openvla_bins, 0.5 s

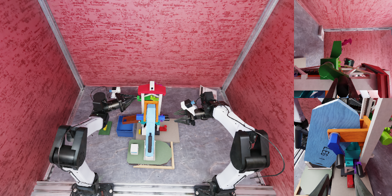R 159 102 805, -95 18 27, 4 -76 65, 41. L -79 -1 835, 89 -34 30, 1 -65 -76, 17. Camera 898, 1 -65 -76

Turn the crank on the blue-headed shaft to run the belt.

128 128 128 128 128 128 109 128 128 128 128 128 128 0
